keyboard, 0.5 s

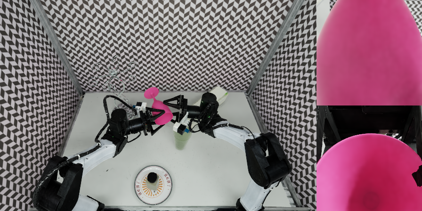R 27 612 479, -99 2 14, -2 -100 2, 94. L 7 614 434, 95 2 32, 1 -100 3, 80. Camera 888, -1 77 64, 100 1 0

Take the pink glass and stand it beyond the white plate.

R> a14 w2 L> x5
